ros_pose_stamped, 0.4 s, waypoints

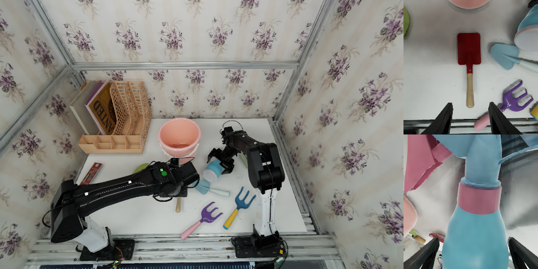R 361 -148 40, -8 43 -90, -53 -78 -33, 89. L 194 34 146, 34 -1 -94, 0 -100 1, 47. Camera -128 -61 875, 65 -2 -76, -2 -100 1
right_pose: {position: {x: 0.3606, y: -0.1480, z: 0.0399}, orientation: {x: -0.939, y: 0.261, z: 0.098, w: 0.202}}
right_gripper: {position: 0.0887}
left_pose: {position: {x: 0.1936, y: 0.0341, z: 0.1459}, orientation: {x: 0.985, y: 0.002, z: 0.170, w: 0.006}}
left_gripper: {position: 0.0474}

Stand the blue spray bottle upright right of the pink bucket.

right_pose: {position: {x: 0.3606, y: -0.1480, z: 0.0399}, orientation: {x: -0.939, y: 0.261, z: 0.097, w: 0.202}}
right_gripper: {position: 0.0317}
left_pose: {position: {x: 0.1936, y: 0.0341, z: 0.1459}, orientation: {x: 0.985, y: 0.003, z: 0.170, w: 0.006}}
left_gripper: {position: 0.0477}
